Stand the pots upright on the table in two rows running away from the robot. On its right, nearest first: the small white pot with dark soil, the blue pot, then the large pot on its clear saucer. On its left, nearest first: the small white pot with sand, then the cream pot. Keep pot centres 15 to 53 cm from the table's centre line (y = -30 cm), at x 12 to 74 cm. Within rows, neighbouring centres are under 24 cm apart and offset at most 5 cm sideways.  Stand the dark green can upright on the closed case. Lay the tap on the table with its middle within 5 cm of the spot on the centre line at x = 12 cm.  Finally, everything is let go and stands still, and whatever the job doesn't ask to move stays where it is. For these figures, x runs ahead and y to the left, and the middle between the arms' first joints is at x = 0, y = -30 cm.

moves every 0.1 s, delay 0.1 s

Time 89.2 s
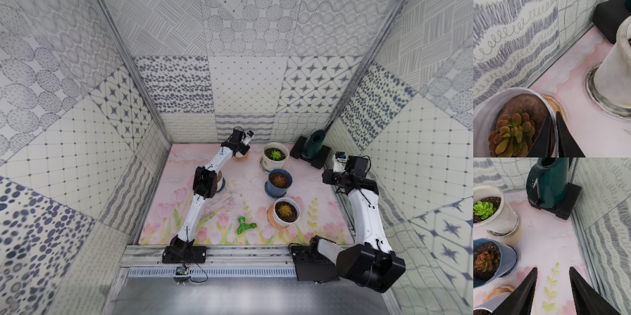C552 R613666353512576563598499482046 L516694428545565561570516430009

L499493499
L498485498
L497475494
L496466492
L495463492504500500491
L494460489504500500491
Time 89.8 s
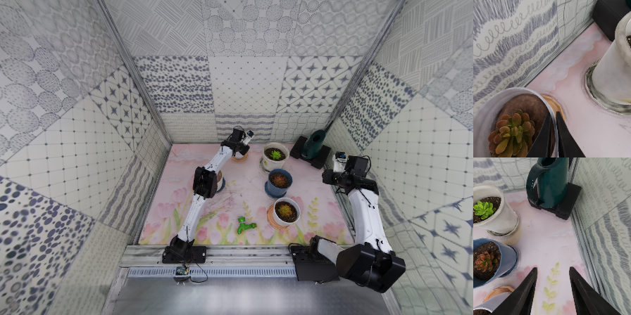C552 R613666353512576563598499482046 L515694426544568558570514430009

L495460492504500499491
L497461496506500499492
L499461500508500498492
L500461501508500498492
L500461501508500498492
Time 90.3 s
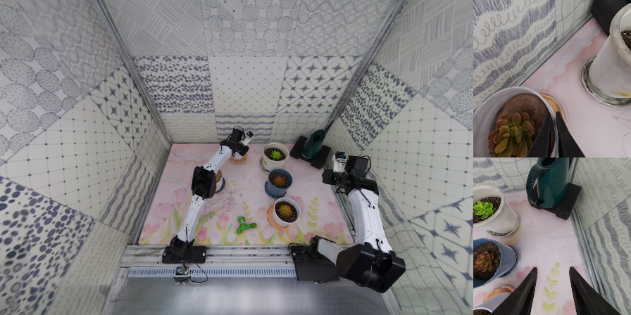C552 R613666353512576563598499482046 L514694423543571556570513430009

L500461502508500498492
L500462503508500498492
L501463505509500497492
L502465507510500497492
L502472508509500497492
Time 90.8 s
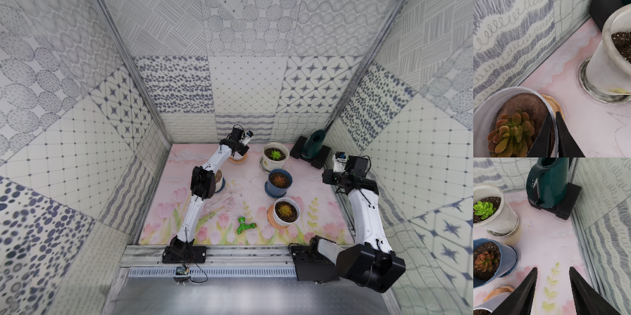C552 R613666353512576563598499482046 L514690421543571555570512429009

L503482509507500498492
L503494508505500499492
L502501505
L502502504
L501503503
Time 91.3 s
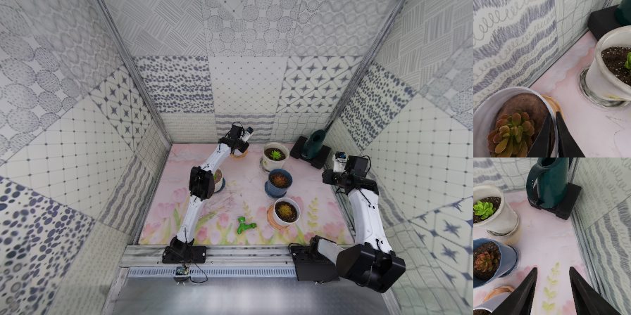C552 R613666353512576563598499482046 L514684423544567560570516431009

L501504502
L501504502
L501505501
L501505501
L501506501
L501506501
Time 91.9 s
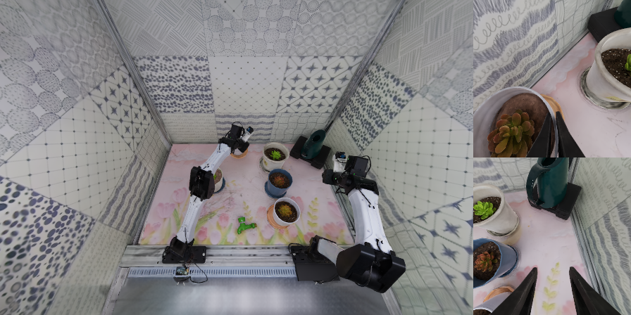C552 R613666353512576563598499482046 L514683423545566561570517431009

L500507500
L500509500
L500509500
L500508500
L500505499
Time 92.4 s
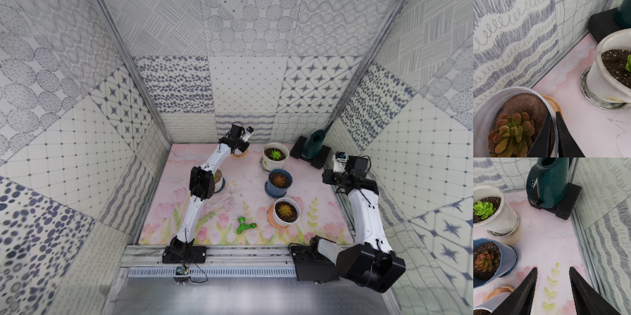C552 R613666353512576563598499482046 L514684424545566561570517431009

hold
L499496499
L499496499
L499496499
L499497499
L499497499
L499497499
L499497499
L499497499
L499497499
L502496494
L504496488
L508491474
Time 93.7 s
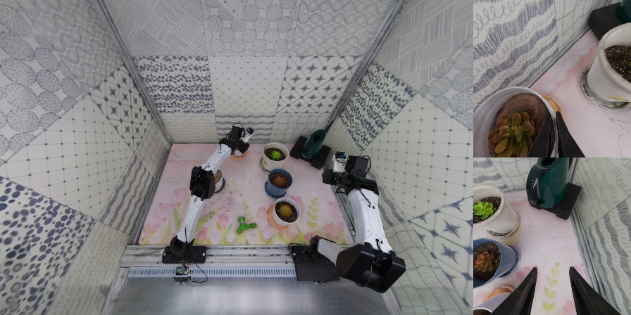C552 R613666353512576563598499482046 L514687423544567559570516430009

L513481464
L516469451504499496492
L518462445507498495492
L517465437507496494492
L515472433506495495492
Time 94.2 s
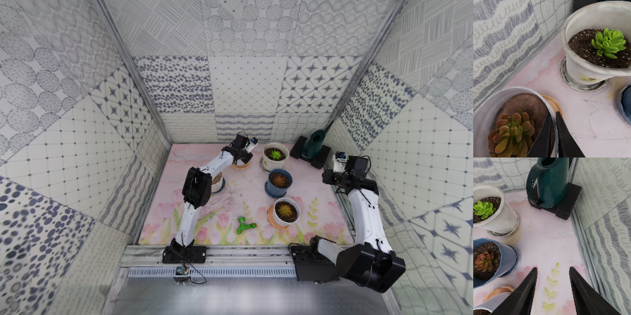C552 R613666353512576563598499482046 L519687402543571556567516428009

L512482430505493495492
L509490430504492496492
L502492429503491497492
L497491430502490497492
L488487432502489498492
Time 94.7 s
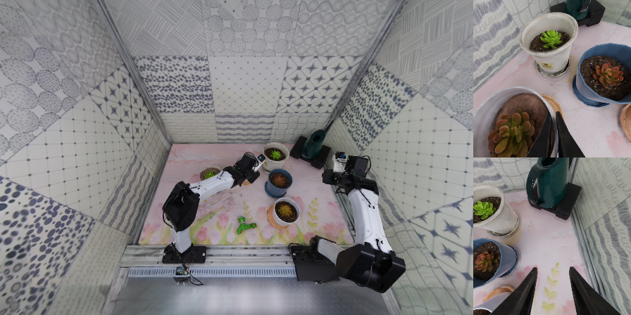C552 R613666353512576563598499482046 L525682368545568557567517427009

L481485433502488498492
L468485436502488499492
L457489437501488501492
L441496443499488504492
L431501449498488506492
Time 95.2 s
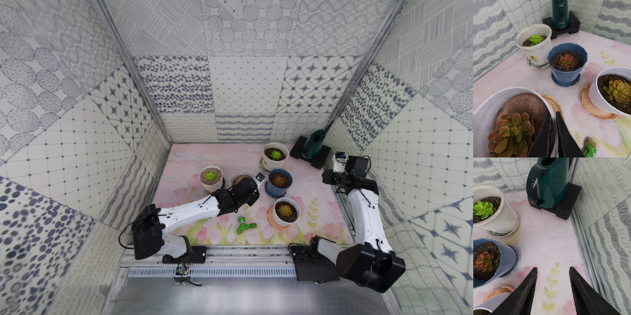C552 R613666353512576563598499482046 L520672336549562562570515430009

L420509459497488508492
L413516465497488510492
L416533475497490511492
L421546482497492513492
L441560491496494514492
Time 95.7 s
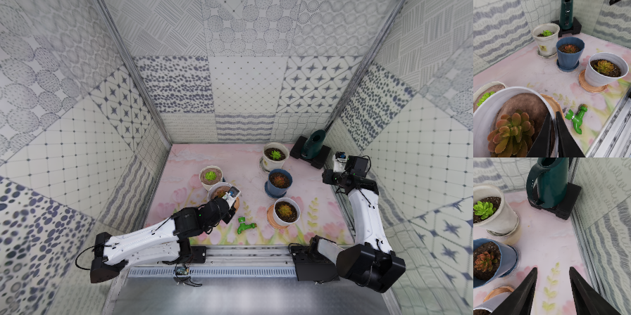C552 R613666353512576563598499482046 L494668319549557566575511434009

L457565496496495514492
L476560498496498513492
L488553499496500510492
L496536501498500507492
L499523503500499504492
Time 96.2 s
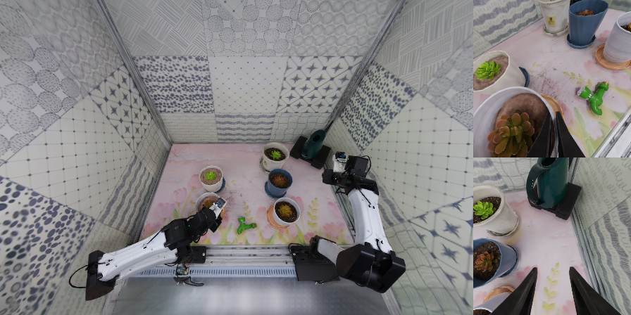C552 R613666353512576563598499482046 L480687316541563566576515437009

L500513503500499503492
L499509503500499504492
L497509502499499505492
L496511502499498506492
L495511501498498506528
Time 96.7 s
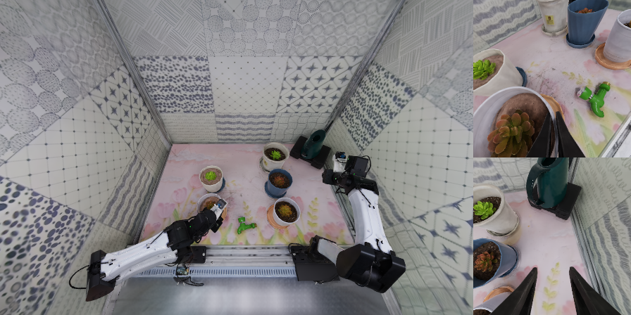C552 R613666353512576563598499482046 L481689316543562566576515437009

L495512501498498506528
L494511500498498506521
L492517497495499507500
L492518495494500507500
L493515495495500506500
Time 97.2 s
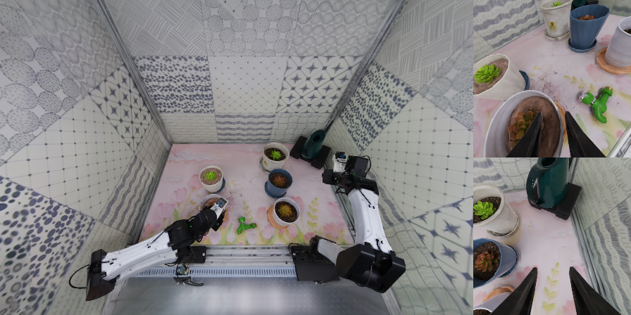C552 R613666353512576563598499482046 L481688318542559569577516439036

L494513494495501505500
L496511495496501504500
L497508496497501502500
L499505497
L499503498
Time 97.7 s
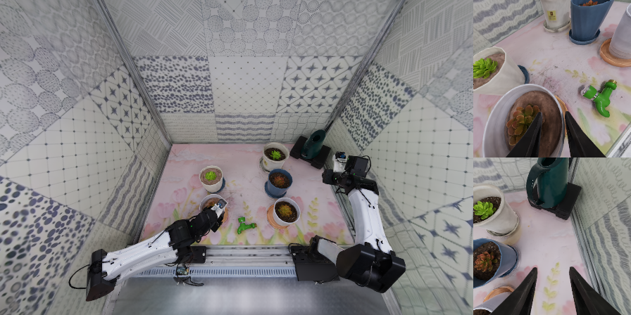C552 R613666353512576563598499482046 L480691317539563567576518438036

L500502499
hold
hold
hold
hold
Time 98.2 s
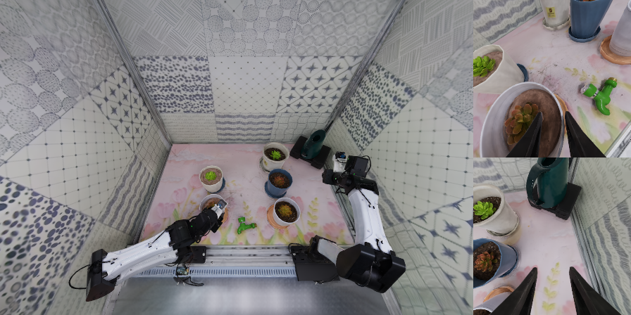C552 R613666353512576563598499482046 L479692317539564566576518437036

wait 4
L501485501
L501471501
L500455500
L500446500
L494452493
L488461486499499504500
L481475478498499506500
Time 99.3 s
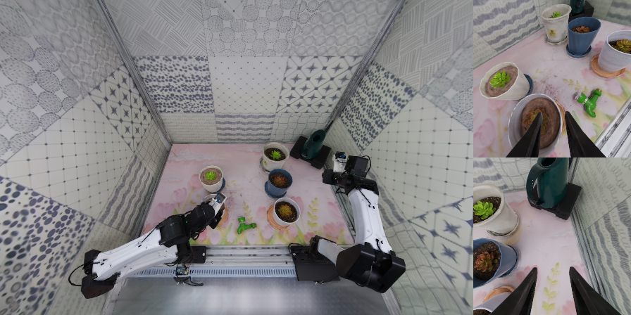C552 R613666353512576563598499482046 L481674316543561566576515437036

L475483475499497506500
L473491479499495505500
L472493484500494505500
L475494493501492504500
L479494498502492503500
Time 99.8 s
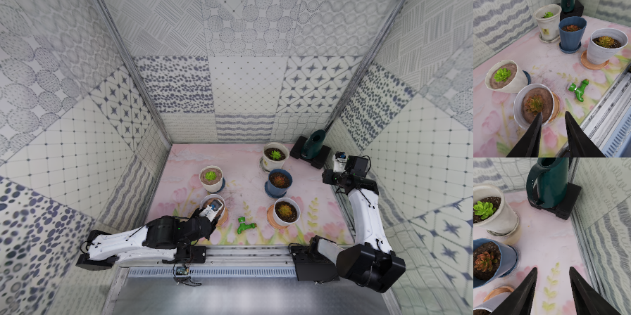C552 R613666353512576563598499482046 L477668305544564562573515433036

L483494502502493502500
L487494504503494501500
L491494505503496501500
L493493505503497501500
L494493504503498501500
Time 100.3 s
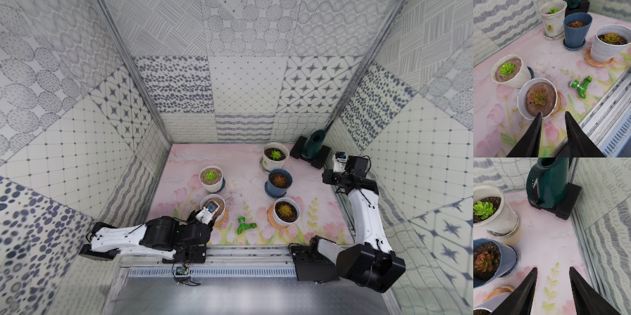C552 R613666353512576563598499482046 L474668304541565564575516436036

L495493504502498501500
L496494503
L498496502
hold
hold
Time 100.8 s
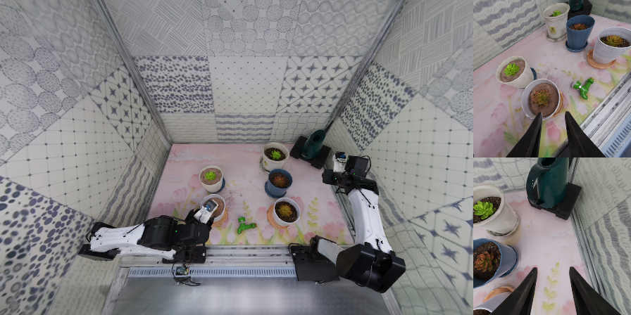C552 R613666353512576563598499482046 L472666305540564566576517438036

hold
hold
hold
hold
hold
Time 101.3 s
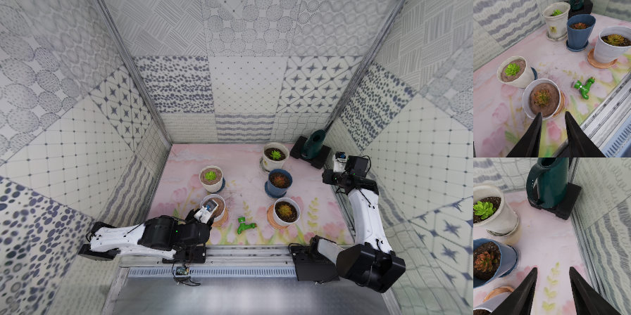C552 R613666353512576563598499482046 L472666305539564566576518438036

hold
hold
hold
hold
hold
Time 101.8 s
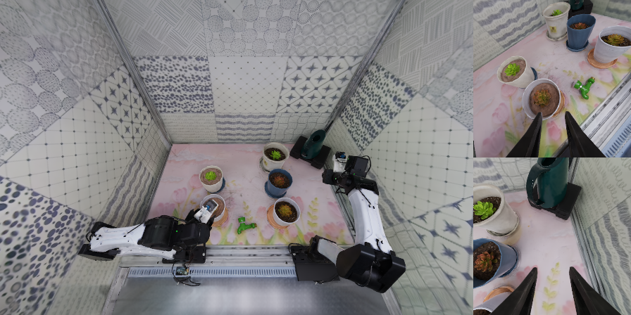C552 R613666353512576563598499482046 L472666305539564566576518438036

hold
hold
hold
hold
hold
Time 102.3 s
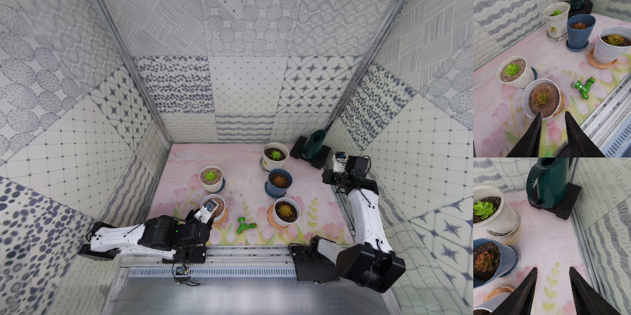C552 R613666353512576563598499482046 L472666305539564566576518438036

hold
hold
hold
hold
hold
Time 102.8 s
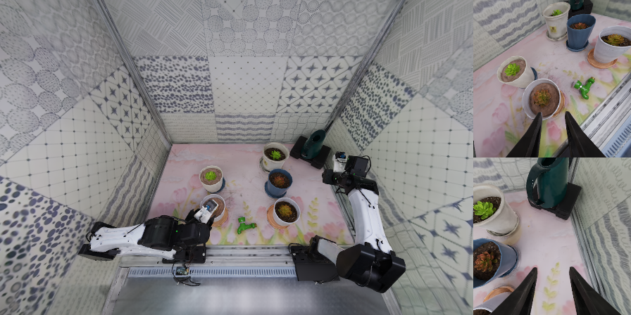C552 R613666353512576563598499482046 L472666305539564566576518438036

done
